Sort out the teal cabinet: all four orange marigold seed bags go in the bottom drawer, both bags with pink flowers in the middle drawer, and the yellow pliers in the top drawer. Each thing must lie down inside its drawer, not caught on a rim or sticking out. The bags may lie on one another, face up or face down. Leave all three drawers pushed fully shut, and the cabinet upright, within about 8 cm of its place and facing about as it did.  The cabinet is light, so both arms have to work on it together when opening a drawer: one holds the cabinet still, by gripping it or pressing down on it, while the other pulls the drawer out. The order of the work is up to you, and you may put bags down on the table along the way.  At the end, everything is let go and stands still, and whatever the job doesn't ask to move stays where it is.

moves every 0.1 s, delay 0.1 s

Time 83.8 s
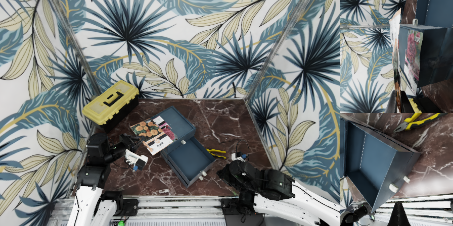C551 R557683309457579544573559465000 L474650335573526563480596483003

R484482505504498510500
R488488504503499507500
R492492503502499505500
R495495502501500503500
R498497501
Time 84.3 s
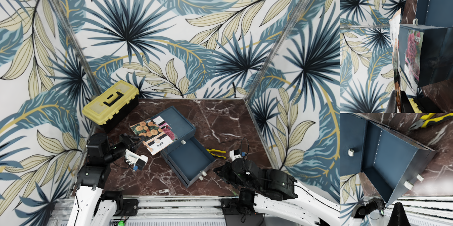C551 R553678310449573545568567469000 L474650335573526563480596483003

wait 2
R501502500
R501502500
R501502500
R501502500
R501502500
R501502500
R501502500
hold
R501515501
R500529502
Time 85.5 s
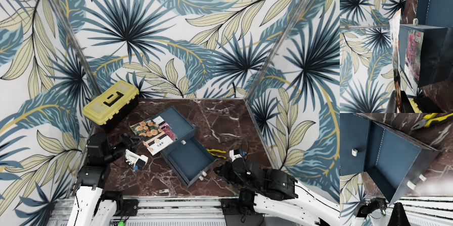C551 R552677310448572546567568469000 L474650335573526563480596483003

R498540503
R495541506501501500500
R487526514502502501500
R481513521503503502500
R476503529503505503500
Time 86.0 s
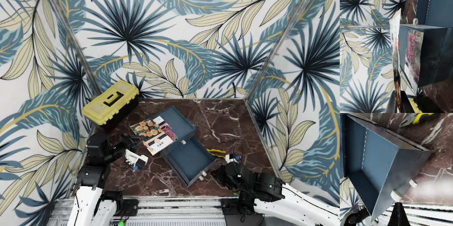C551 R552691312451575546568565466000 L474650335573526563480596483003

R473502533503504502500
R471500536503504502500
R468496538503503503500
R472489532504502505500
R470484534506501507500
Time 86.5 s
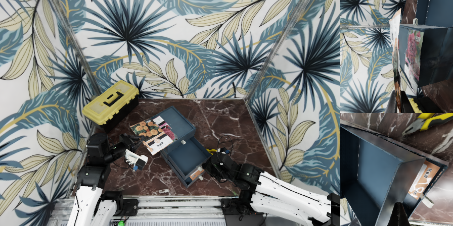C551 R544696323459578547568561459000 L474650335573526563480596483003

R470484536506502507500
R473486532505501506500
R471486535505502505500
R470487536505502505500
R474488532505502504500
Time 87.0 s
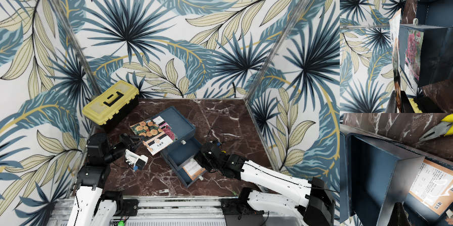C551 R536695333459577549565562457000 L474650335573526563480596483003

R475488532505502504500
R477488531505502504500
R479490530504502503500
R482491527504502503500
R485491522504502503500
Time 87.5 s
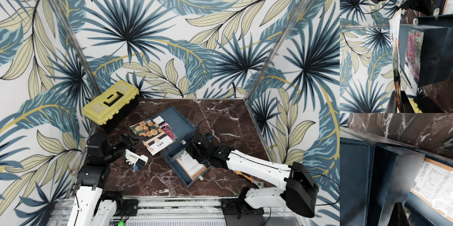C551 R526695344460576551563563455000 L474650335573526563480596483003

R486492521504501503500
R490493516504501503500
R494493512503501502500
R496493508503500502500
R497494508503500501500
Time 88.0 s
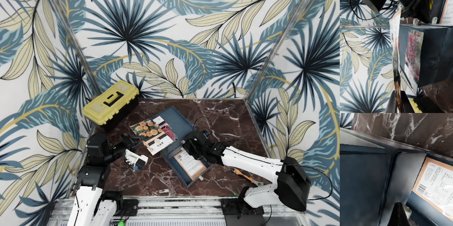C551 R523694348460575553562565455000 L474650335573526563480596483003

R508489498503499500514
R519483489503498500506
R521473489504491497506
R521468491504484493500
R517474494502478488509
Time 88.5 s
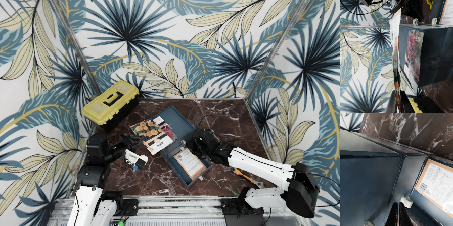C551 R526686348457572555562568460006 L474650335573526563480596483003

R512475494502473485506
R510475492503470486510
R510475491503469486508
R510476491504469487511
R509476491505469489507
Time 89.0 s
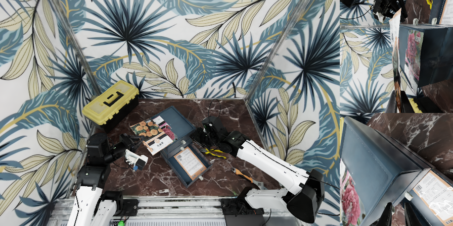C551 R531672351452573549577561484022 L474650335573526563480596483003

R506480492505468490510
R504483493505468491507
R499486495506468492509
R496488497507468493506
R492491500508468495508
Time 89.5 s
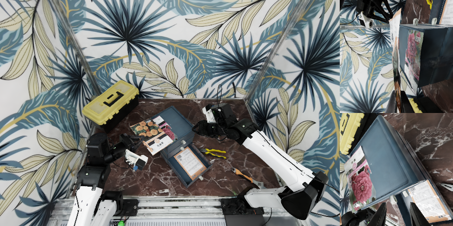C551 R534661353445573540583553516037 L474650335573526563480596483003

R490494504508468496505
R486497507509468497506
R483499509509468498500
R480500510510468500506
R479501511511469501500
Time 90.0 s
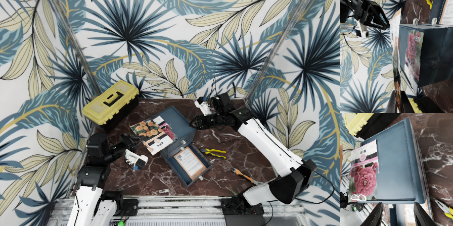C551 R530658360437572529575545549047 L474650335573526563480596483003

R480501512512470503505
R479500512513470504500
R480499513513471505505
R479498513514471506500
R479498512514471506506
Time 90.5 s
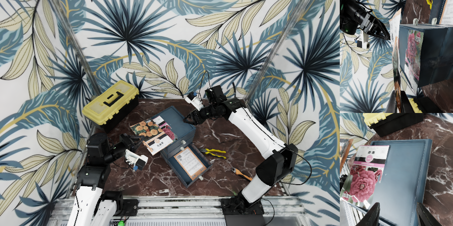C551 R523658369429567519554535577055 L474650335573526563480596483003

R480499511514472507500
R480500511514472508505
R481501510513473508500
R481501510514474509505
R482501509514474509500
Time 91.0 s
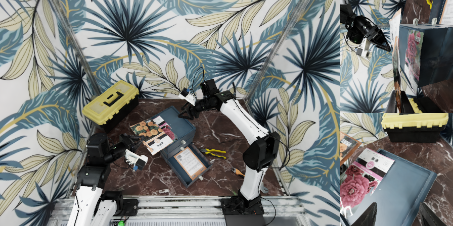C551 R515658378420560510526519595063 L474650335573526563480596483003

R483507508513475510505
R483512509513476510500
R489513502507482508500
R493517496503487506500
R497516492500491505500
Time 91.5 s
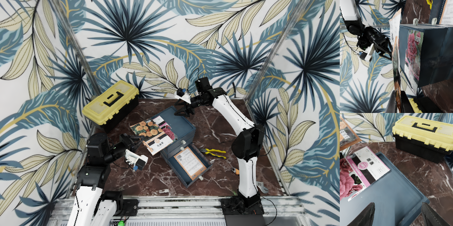C551 R509662385415552501502502600069 L474650335573526563480596483003

R498517492498493504500
R498517493497495504500
R498513494498496504500
R499513494497496504500
R499510493497497503500
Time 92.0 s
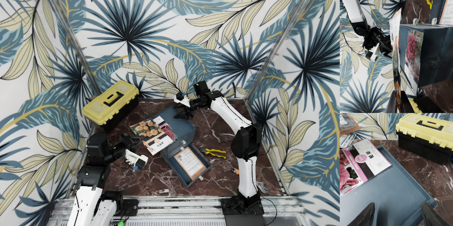C551 R509667385414551498497500600069 L474650335573526563480596483003

R500510492497497503500
R501513492496498502500
R502515491494498500500
R502514490493499499500
R503514490493499498500
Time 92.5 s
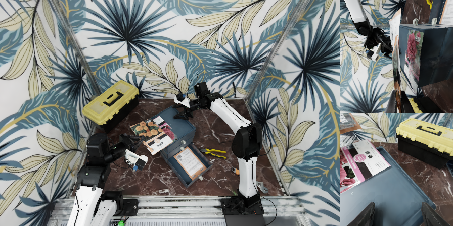C551 R508668386412547498496496600069 L474650335573526563480596483003

R503514490493499498500
R503514490492499498500
R503514489492499498500
R503513490492499498500
R503512490492500497500
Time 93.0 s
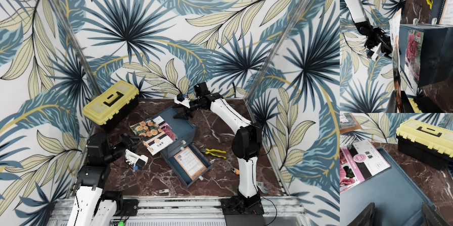C551 R508668386411546498495494600069 L474650335573526563480596483003

R503512491492500497500
R503512491492500497500
R503512493493500497500
R502512495493501497500
R502512496494501496500
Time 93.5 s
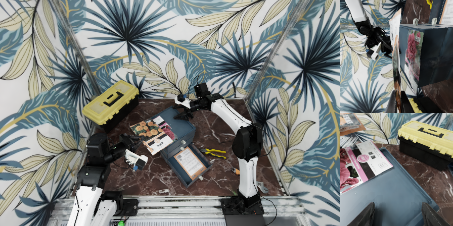C551 R508668385411545496494496600069 L474650335573526563480596483003

R502512497495501496500
R503512498495501496500
R503512498495502496500
R503512498495502496500
R502512498495502496500
R502511500495502496500
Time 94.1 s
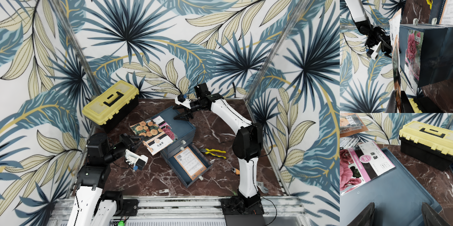C551 R508668384411545495493497600069 L474650335573526563480596483003

R502511500495502496500
R503511500495502496500
R502511500496502496500
R502511500496502496500
R502511500496502496500
R503511500496502496500
R503511500496502496500
R502511500495502496500 L510500495
R502511500495502496500 L520501489499500499498
R502511500495502496500 L526501486498499498498
R502511500495502496500 L523501490498496498498
R502511500496502496500 L519501496498493498498
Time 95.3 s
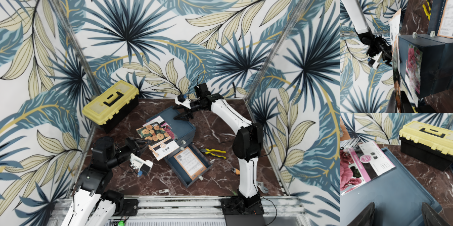C551 R508668384411545495493497600069 L482651330577526558480596483003

R502511500496502496500 L517501498498492498498
R503511500496502496500 L517500499498491498498
R503511500495502496500 L517498499499491497498
R502511500495502496500 L519497498500491497498
R502511500495502496500 L521498499499491497498
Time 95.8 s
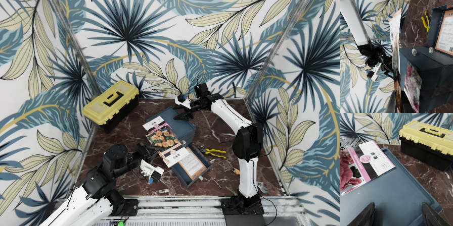C551 R508668384411545495493497600069 L492652324578528556480596480003

R502511500496502496500 L525498498499491497498
R502511500496502496500 L527498498499490496498
R502511500496502496500 L530496496499490495498
R502511500495502496500 L532494495499490494498
R503511500496502496500 L525492499499490494498
